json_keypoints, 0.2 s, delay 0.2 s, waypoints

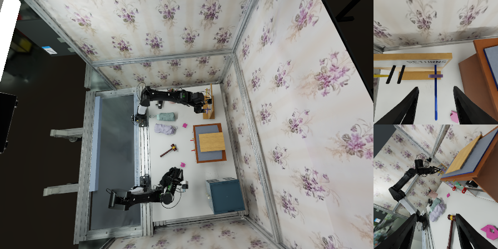R 287 -186 224, 45 89 -1, 53 -28 -80, 67. L 528 250 206, 64 -7 -76, -11 -99 0, 62. Camera 352 -168 1279, 3 27 -96, 99 -11 0
{"right": {"points": [233.1, -293.0, 225.4, 264.3, -173.9, 258.9, 310.4, -198.2, 189.2]}, "left": {"points": [451.0, 258.9, 297.1, 523.9, 209.8, 205.8, 532.4, 290.9, 205.4]}}

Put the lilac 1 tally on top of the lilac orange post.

{"right": {"points": [235.3, -302.9, 249.4, 252.6, -183.6, 291.9, 308.3, -200.6, 226.0]}, "left": {"points": [451.2, 258.2, 297.2, 524.0, 209.5, 205.5, 532.4, 291.2, 205.5]}}
